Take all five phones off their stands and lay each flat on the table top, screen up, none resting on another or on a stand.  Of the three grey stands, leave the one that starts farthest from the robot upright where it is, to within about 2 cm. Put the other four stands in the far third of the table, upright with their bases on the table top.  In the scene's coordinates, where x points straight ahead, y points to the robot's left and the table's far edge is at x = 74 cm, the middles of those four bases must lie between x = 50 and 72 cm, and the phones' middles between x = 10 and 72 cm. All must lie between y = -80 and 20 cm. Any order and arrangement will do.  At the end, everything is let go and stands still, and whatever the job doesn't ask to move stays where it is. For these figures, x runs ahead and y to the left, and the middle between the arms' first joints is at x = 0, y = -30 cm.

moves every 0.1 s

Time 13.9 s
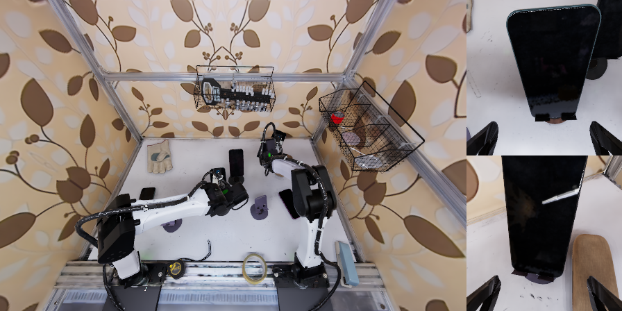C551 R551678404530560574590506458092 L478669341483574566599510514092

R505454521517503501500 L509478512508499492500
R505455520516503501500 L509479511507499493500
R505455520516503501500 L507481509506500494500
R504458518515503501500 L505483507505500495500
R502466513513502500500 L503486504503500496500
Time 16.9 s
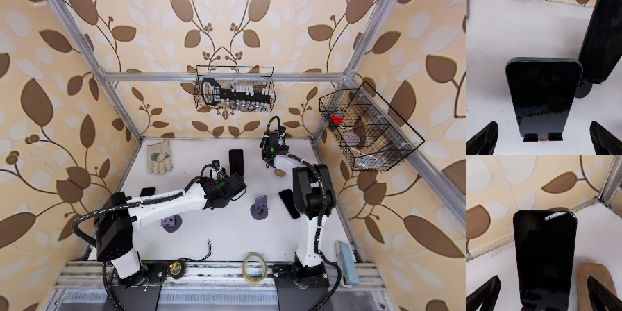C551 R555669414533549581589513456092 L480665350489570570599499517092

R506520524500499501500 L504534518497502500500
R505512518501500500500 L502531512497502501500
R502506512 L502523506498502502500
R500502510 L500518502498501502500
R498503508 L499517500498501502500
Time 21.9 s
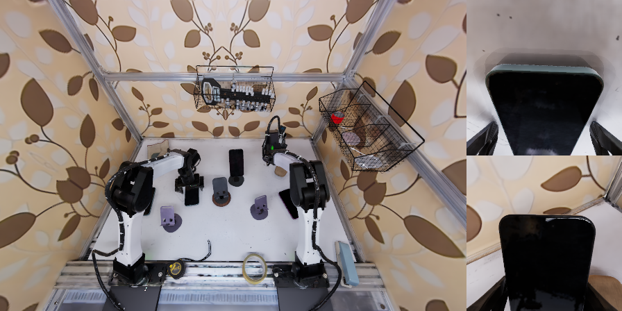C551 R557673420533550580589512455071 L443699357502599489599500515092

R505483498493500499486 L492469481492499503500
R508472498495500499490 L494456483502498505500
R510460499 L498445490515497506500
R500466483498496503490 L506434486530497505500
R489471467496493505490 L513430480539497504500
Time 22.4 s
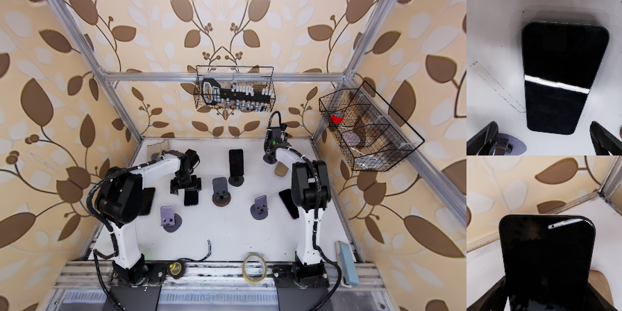C551 R559672416533559574589506455071 L441689349493600499598507516092

R480484452489488508490 L524436480541497503500
R474495446483484509490 L532444486541495502500
R471505445478482509490 L546455500541493502500
R469512443476481509490 L555461507540492502500
R469514442475481508490 L560461511540492501500
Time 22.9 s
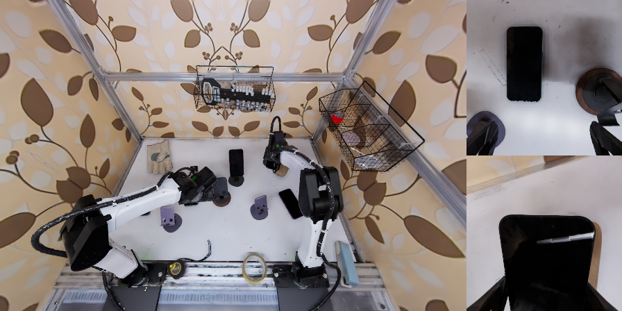C551 R553679397516580558595503469071 L458675340487589543599507514092

R468512441475482507490 L561460512540492501500
R469511443475482506490 L558460513536494499500
R470512444474482505490 L554461512532495498500
R472509449477483503490 L535478517521497497500
R474507454479484502490 L518495523511498497500
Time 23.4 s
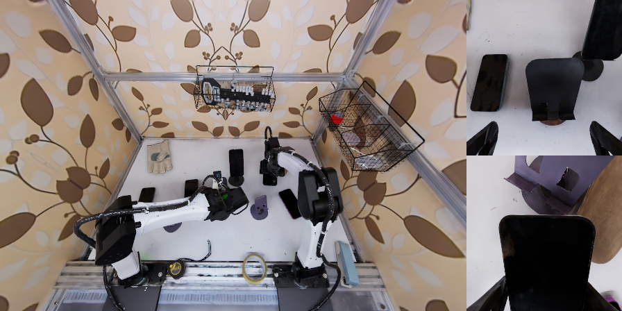C551 R544688377504596529599500487071 L479671341485570570599506515092

R477512461482487502490 L505498520505498497500
R480519466484488501490 L503493514504499497500
R485523485492492502490 L503489507503500498500
R487524501500495502490 L503488503503501498500
R492519504503498502490 L502489502
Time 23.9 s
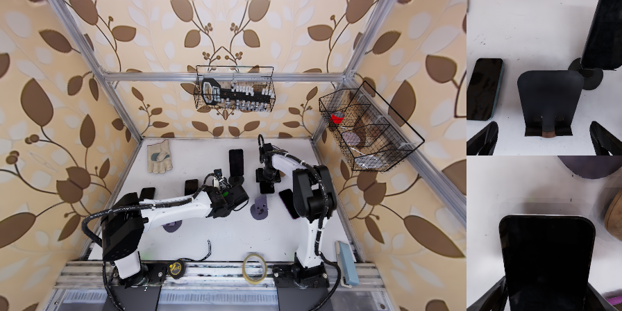C551 R539697370501599517600499497071 L480673345485569571598504517092

R496512505503499501490 L501489502
R496504503 L501489502
R496500502 L501490501
R497499500 L501490501
R497499499 L501491501
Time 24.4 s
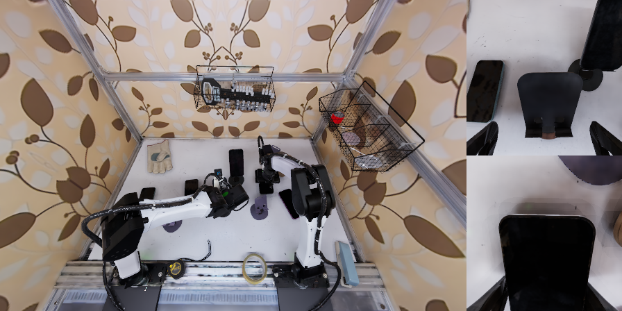C551 R539699372501598519600500497071 L480672345485568572599505516092

R497499498 L501491500
R497499498 L501493500
R498499498 L501495500
R498499499 L501498500
hold
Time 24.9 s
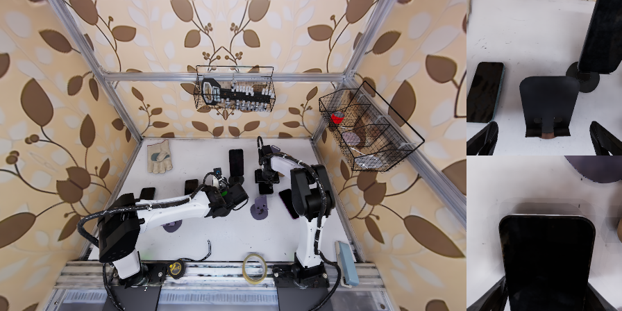C551 R538699371501598519600500498071 L480670345486567573599503517092

hold
hold
hold
hold
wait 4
R499502501502500501490 L506507511500500498500
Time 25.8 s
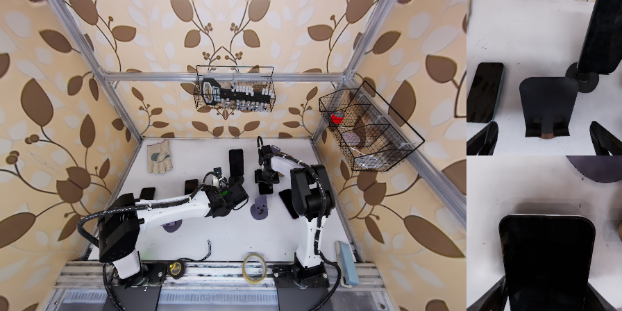C551 R538699371500598519600500498071 L480670345486567573599503517092

R498506503 L512513522500499496500
R499505502502500500522 L510523526499500496500
R499503502501500500522 L506535525496501497500
R500503500500500500517 L501537516494502500500
R502503499 L500534510494503501500
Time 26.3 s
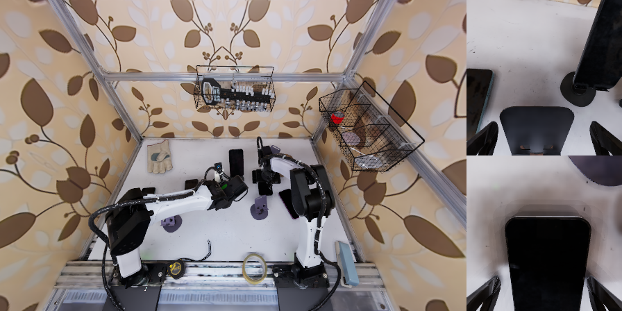C551 R537700372499598521600501499092 L482673353488567573598498518092

R504492491496501499500 L499529503495503502500
R505480485493501498500 L498525500495502503500
R505467484494501498500 L497523498496502503500
R504454488496501499500 L497522498496501502500
R502450491500502500500 L497522498496501502462
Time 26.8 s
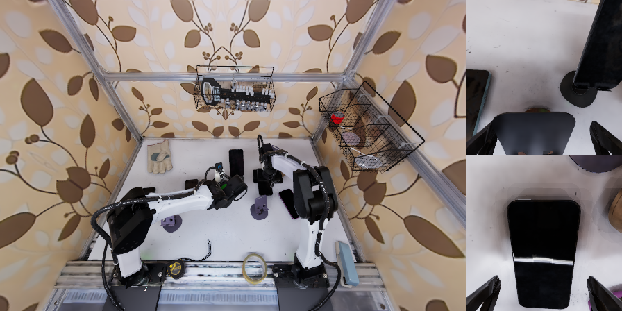C551 R538692368500599516600500499092 L482674354488568572599499517084

R501453491502502500500 L497522498496501502462
R500464491502502500500 L497517498496501502479
R499472495503501500500 L495511497495500503487
R500482499 L491504493494500505487
R501487501 L487496490492500507487
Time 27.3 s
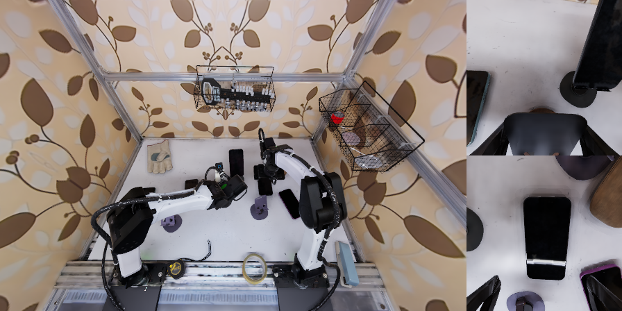C551 R537682366500598519600501500092 L482674354489568572599499516068

R502490501 L492488501495504503490
R502491501 L498480513499508498490
R502491502 L497478528502515496490
R502491502 L497475538505520494490
R502491503 L495473549507527493490
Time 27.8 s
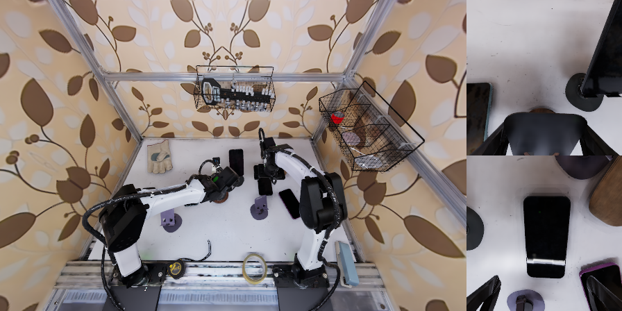C551 R537681366500598519600501499092 L477674361496572569600501505068

R502493502 L497471556509533493490
R502496501 L497471562509539494490
L497471565509543495490
R502501500 L494476561506544495490
R501502501 L493483558504545496490
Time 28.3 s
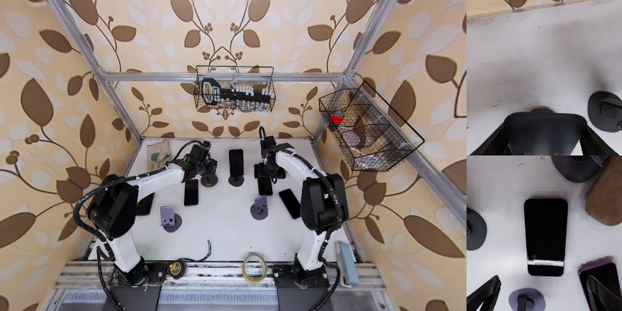C551 R538679366500598521600500498092 L464674384522574564595498469068

L495484554503543495490
L495485548503541496490
L498487541503536496490
L499490535504531496490
L504493531509523496490
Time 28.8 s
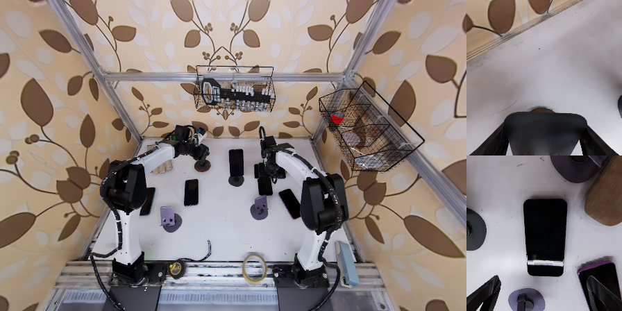C551 R538679367500598521600500498092 L455674406544573552579496438068

L506496529513515496490
L507503517510509498490
L506510510506505499490
L505509506503503499490
L504509504
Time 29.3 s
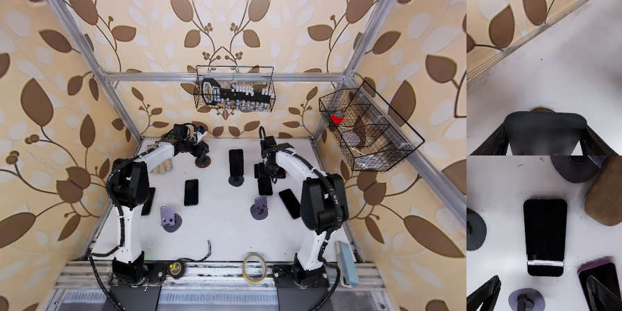C551 R538679367500598521600500498092 L455675410549569553574500432068

L504509502
L504509502
L503509502
L503509502
L503509501
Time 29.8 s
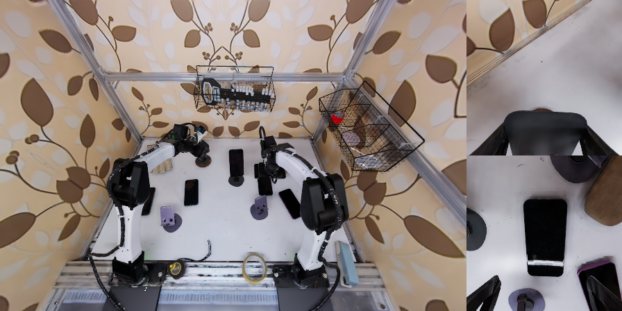C551 R538679367500598521600500498092 L456675411550568554573501432068

L502509499
L500509498
L500509496
L499509496497500501490
L499509496497500501490
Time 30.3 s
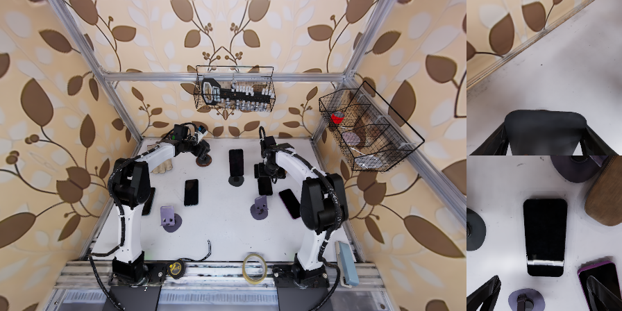C551 R538680367500598520600500498092 L457675412551566555572502431068

L499509495497500501490
L499509496497500501490
L499509496497500501490
R496496508509500499500 L499508496497500501526
R492491517518501498500 L499508496497500501526
R483486516526501498500 L499505497498500500518
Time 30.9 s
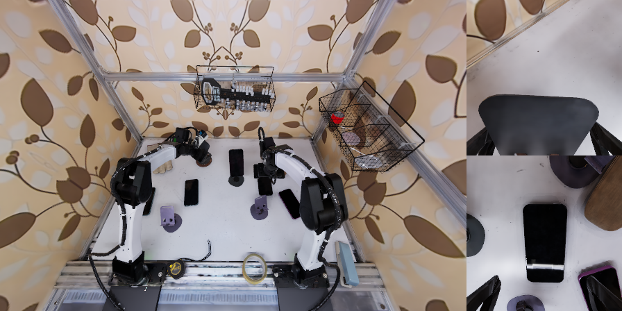C551 R537681368502597526600498498092 L456684409549572549572498431092

R475477513531500500500 L502483505504499498500
R467465512537500502500 L498457503508500497500
R464458515541501504500 L492448494507500497500
R463458513542501505500 L480440489510496497500
R463459511542502506500 L469436487512492497500
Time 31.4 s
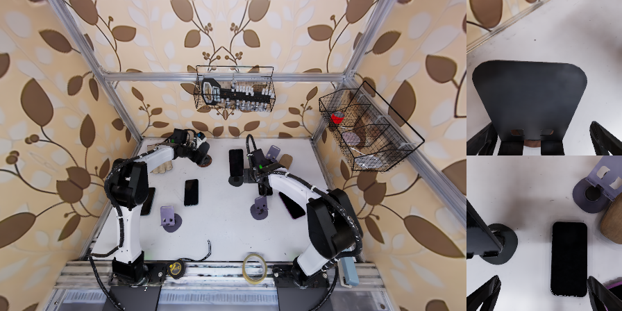C551 R524675367500581558600497503092 L452680404548574548573497432092

R465459509543502506500 L453447484513484498500
R465456508543502506500 L442458484513477499500
R466456506542502506500 L438469478511475499500
R467456506541501507500 L439472476510475499500
R471463506535500507500 L448472478510479498500
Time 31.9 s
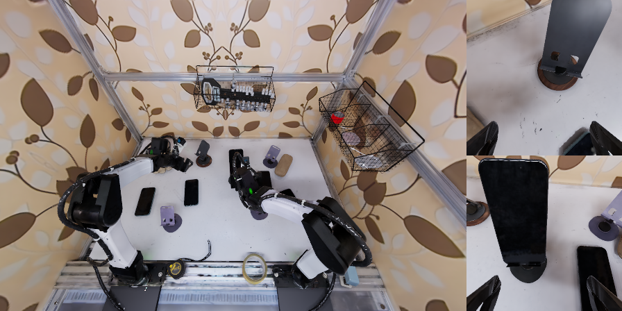C551 R509669366495551586600497507092 L430676389532574559587501451092

R475472507529499506500 L456473479509483498500
R481488515518499504500 L468476485509488497500
R486502521509497503500 L476480487507492497500
R493501517505498502500 L487481496507495497500
R494491512505498503500 L494479502508497497500
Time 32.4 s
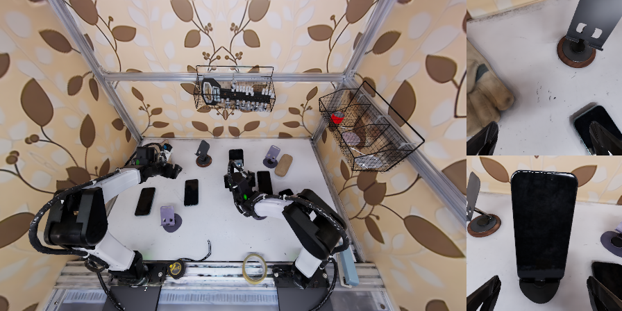C551 R503672370493541591600496509092 L419675380525574563593501462092

R495483507506499505500 L498478507508499497500
R495482505506498505500 L499478507508499497500
R496485504505499504500 L499477508508499497500
R496486504505499504500 L500477508508499497500
R497487503504499504500 L500480507507499498500
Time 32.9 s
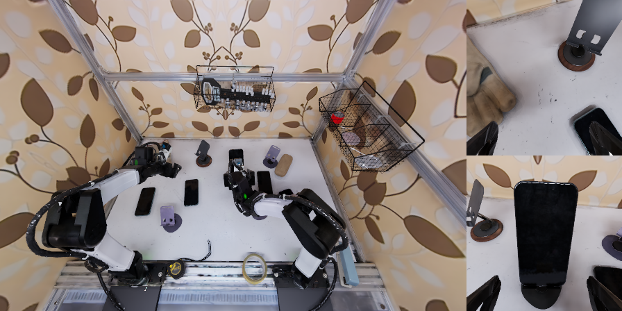C551 R502670371492538592600498510092 L419672381525571566593501463092

R498489503503499503500 L500486505505500498500
R499492502 L500494503
R501494501
R500495500
R501495500
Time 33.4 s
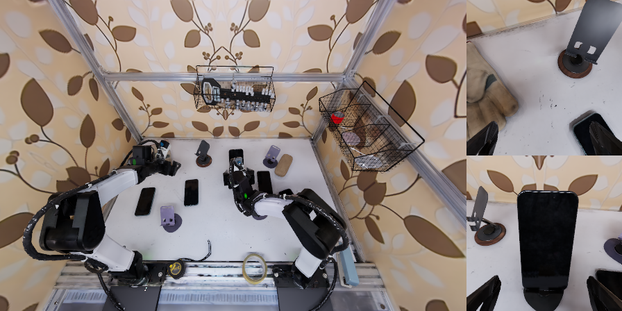C551 R501668372490536593599500511092 L419670382526568568593501463092

R501497500
hold
hold
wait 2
R504505505498503498500
R507509511496507496500
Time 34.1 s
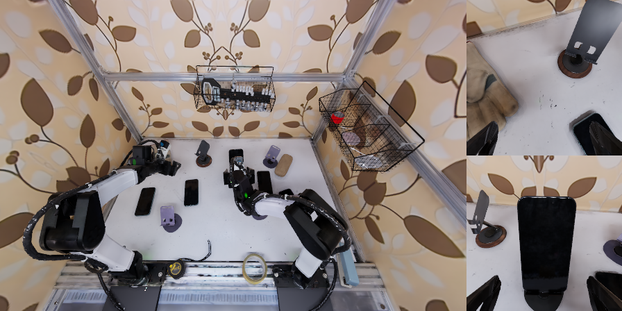C551 R501666373491535593600500510092 L419670382527568568593501463092

R502509521497504497500
R497514526498501498500
R497522524497500498500
R496522521498499499500
R495517516
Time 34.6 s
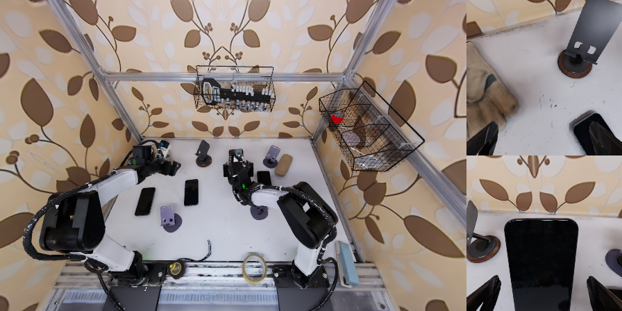C551 R501666382493535594600501507092 L419670382527568568593501463092

R496514513
R497513508
R498514504
R498515501
R498515501498500498500
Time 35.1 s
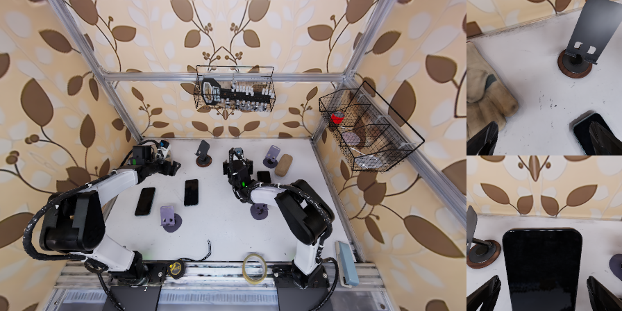C551 R501666385492533594600502508092 L419670382527568568593501463092

R498516501498500498500
R499516501497500498500
R499514500497500498465
R500507500499500499465
R501501497497500497480
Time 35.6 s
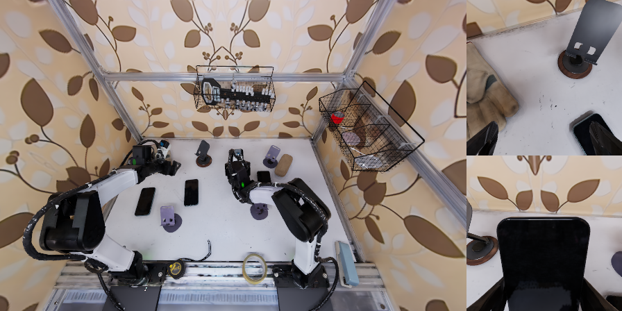C551 R500669385492535593600501508071 L419669382527568568593501463092

R503500494494500495487
R503492497494500495487
R503485499494500496487
R503474497495500497490
R503463494497500498490
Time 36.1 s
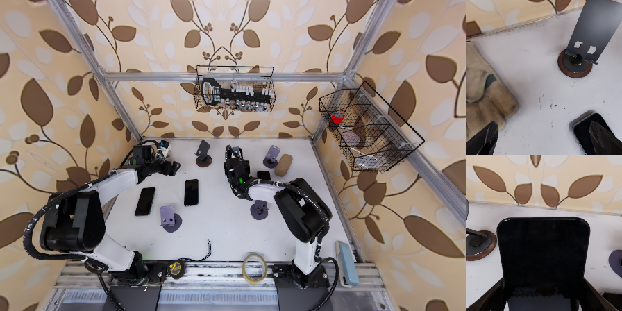C551 R500669385494542590600496508071 L419670382527568568593501463092

R499464485494501500490
R494468476490503501490
R485486468482502501490
R477505460475500499490
R476520455469500498490
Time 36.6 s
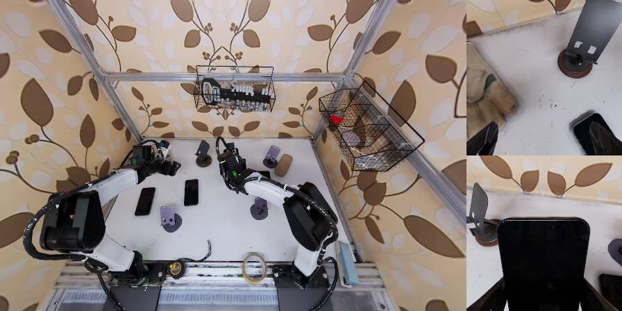C551 R494663378494558581599496510072 L419670382527568568593501463092

R478530453466500497490
R479540453463501496490
R480545451461501495490
R481544452461501495490
R482541452462501495490
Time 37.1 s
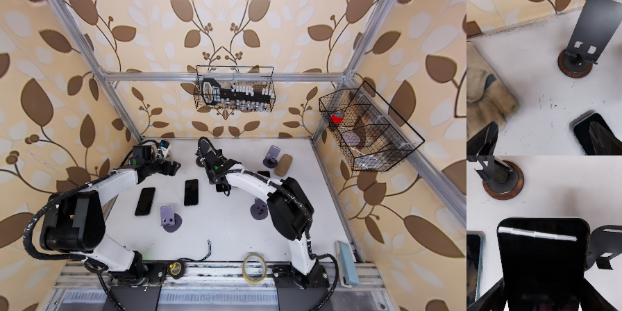C551 R482676366494586551599499514072 L419670382527568568593501463092

R484538456465501495490
R486537459467500495490
R489536465471500495490
R491536469475500495490
R491533481485500498490
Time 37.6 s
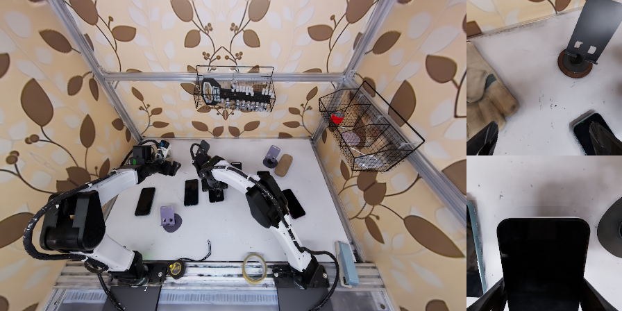C551 R474692359496598521599501515072 L419670382527568568593501463092

R490530492494500500490
R496521496
R502515497500500498490
R505510494499500497490
R507507492498500496490
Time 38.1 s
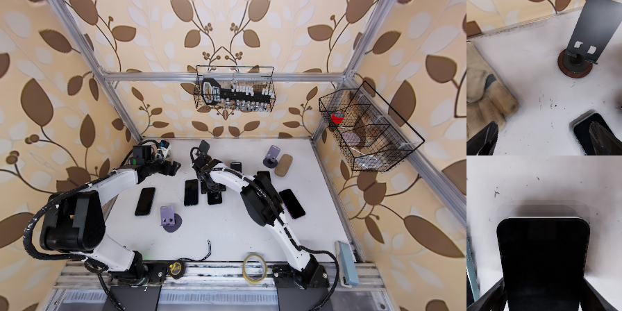C551 R471698359494598520599503515072 L419670382527568568593501463092

R507507492497500496490
R508507491497500496490
R508506491497500496490
R508506491497500496490
R507505492498500496490
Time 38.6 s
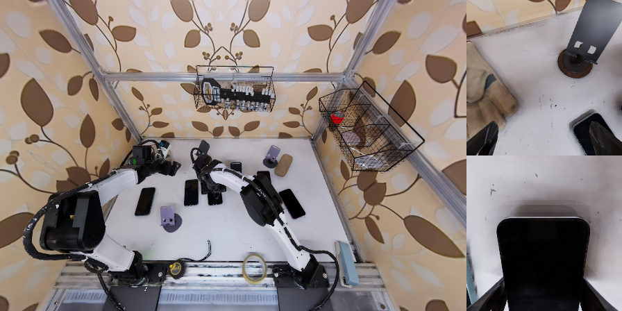C551 R472699359495598519599502515072 L419670382527568568593501463092

R506503494498500497490
R504501496
R502500497
R501500498
hold
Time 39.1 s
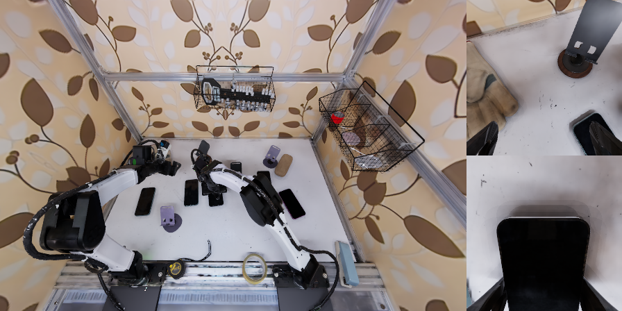C551 R473700358496598518599501515072 L419670382527568568593501463092

hold
hold
hold
hold
R499500500500501500522
R499500500500501501522
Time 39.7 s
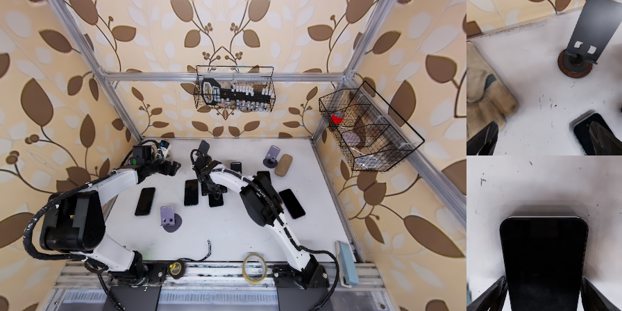C551 R473700357497598518599500515083 L419670382527568568593501463092

R498500500500501501517
R498501500
R504484494498500498500
R510468488495500496500
R514453506508501498500
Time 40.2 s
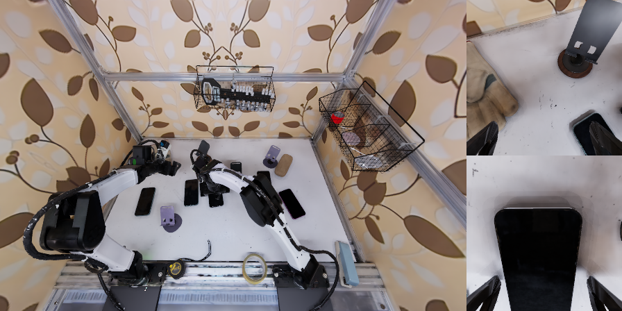C551 R475698356500599515599497515092 L419670382526568568593501463092

R515443526522502502500
R522439535534503506500
R526437540541503509500
R531439538543504509500
R534440539544505510500
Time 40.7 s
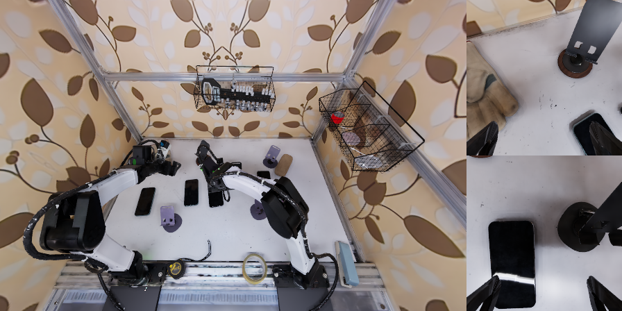C551 R487683360500589546599494511092 L419670382526568568593501463092

R536441537544506509500
R536440535544505509500
R531446532540504509500
R526453530535503508500
R513474532524500507500
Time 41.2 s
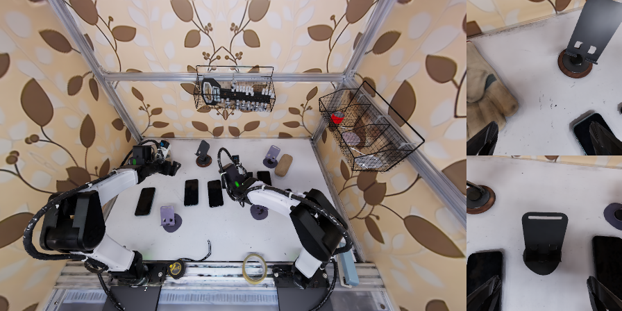C551 R502673366499565576600495505092 L419670382526568568593501463092

R502492534514498506500
R496494528509498506500
R493497518505497505500
R492492511504497505500
R493489510505498505500
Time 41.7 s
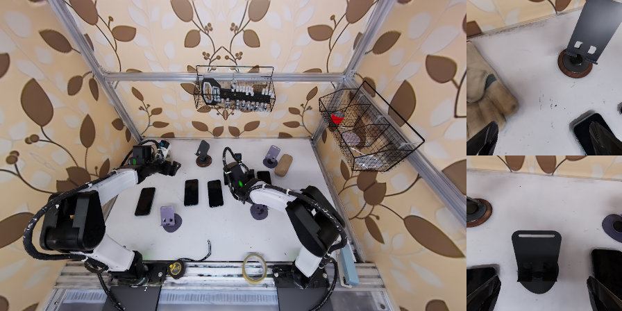C551 R503674371498560580600496505092 L419670382526568568593501463092

R494489509504498504500
R494490509504498504500
R496492507503498503500
R497493506503499503500
R498495504
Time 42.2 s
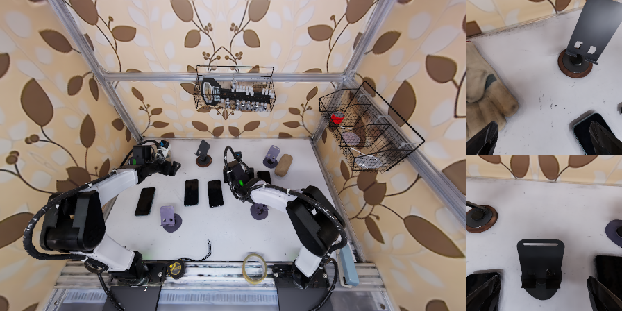C551 R502672373495558582600499507092 L419670382526568568593501463092

R498497502
hold
hold
hold
R497506510500500501490
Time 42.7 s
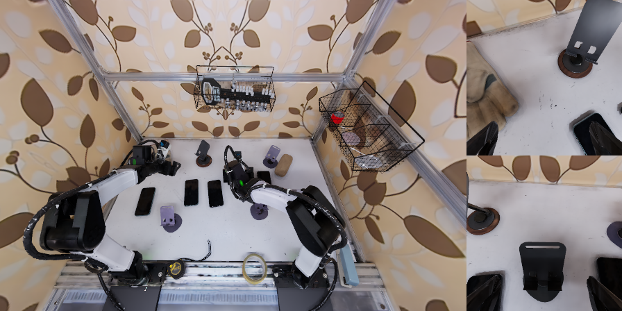C551 R501671374494557582600500507090 L419670382526568568593501463092

R493512519501500502490
R493517525501500501493
R495519524
R496514518
R497507515500499500500
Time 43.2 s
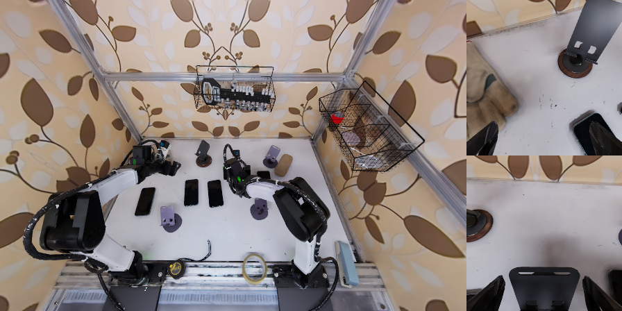C551 R500678382494557582600501506082 L419670382526568568593501463092

R498503508
R499501504
R500503500
R500503499
R500503499500500500462
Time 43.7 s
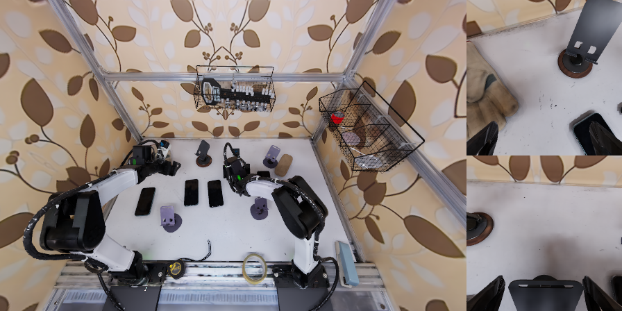C551 R499678384494556582600501507074 L419670382526568568593501463092

R500504499500500500462
R502502497498500499478
R504499494497500497488
R505495492495500496488
R507491489493500495488
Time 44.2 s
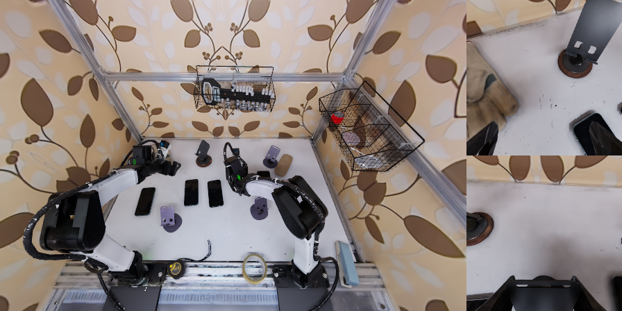C551 R499678384494557582600500507057 L419670382526568568593501463092

R509484494494500496490
R511476500495499497490
R515477517497499499490
R518479531500498501490
R522480543502498502490
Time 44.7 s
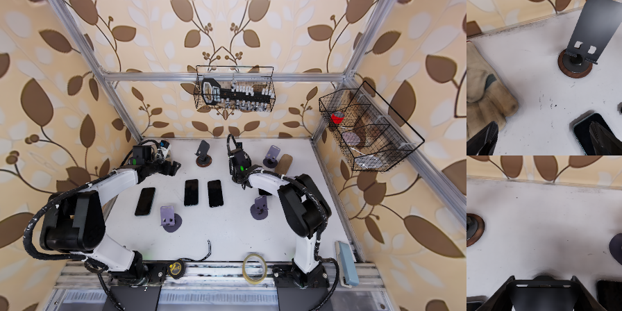C551 R505674389495562578600499507057 L419670382526568568593501463092

R523489548501497501490
R522496547499496500490
R520497545499496500490
R515497539501496501490
R511497536503496501490
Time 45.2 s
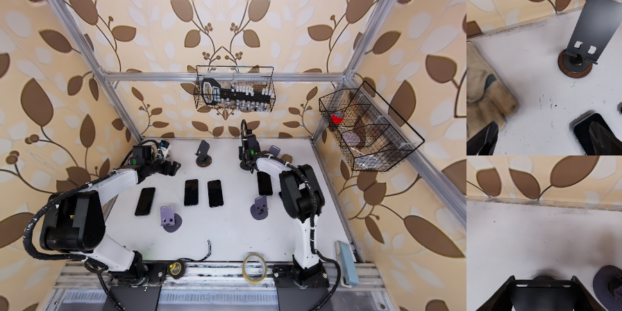C551 R516674409495562579600500507057 L419670382526568568593501463092

R505502525505497502490
R499504519508498502490
R496504511507499502490
R496502506506500501490
R497500502504500501490
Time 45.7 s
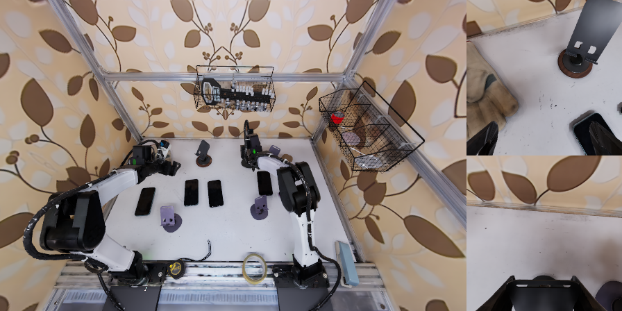C551 R518677414494559580600500508057 L419670382526568568593501463092

R497499501
R497498501
R497498501
R498499500
R498499500
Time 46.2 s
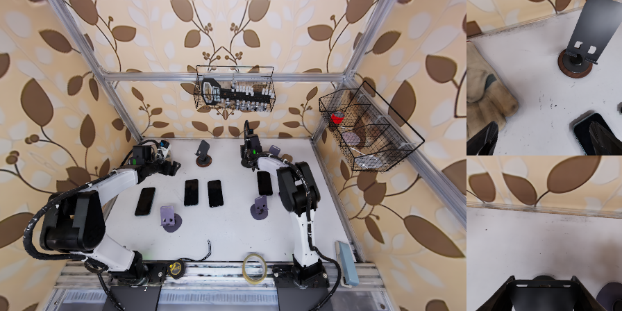C551 R518677414493558581600500508057 L419670382526568568593501463092

hold
hold
R500498501
hold
hold
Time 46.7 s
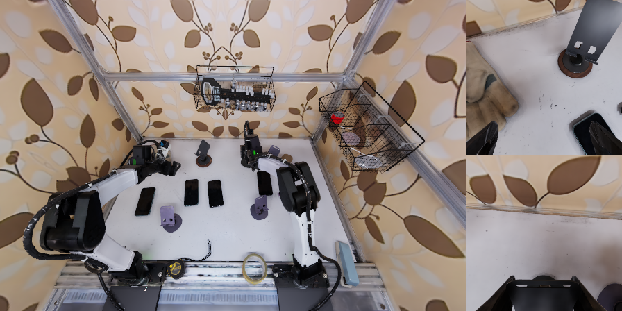C551 R518677414493557582600501508057 L419670382526568568593501463092

hold
hold
R501500500500501500526 L505504486496497502500
R500500500500500500526 L510508472492494503500
R500501500500500500518 L511508455489491504500
